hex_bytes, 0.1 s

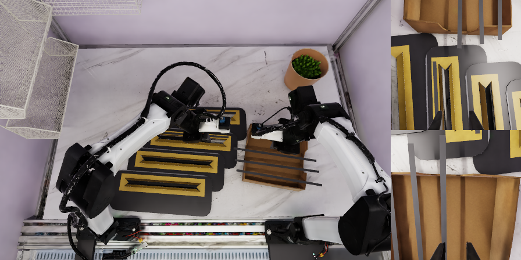R 256 749 226, -23 97 2, 14 1 99, 22. L 43 737 250, 55 83 -9, -14 -1 -99, 21. Camera 863, 0 94 34, 100 0 0

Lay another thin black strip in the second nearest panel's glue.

6E17E27C97D57F9836C388EC83B8B57E87FD833C38
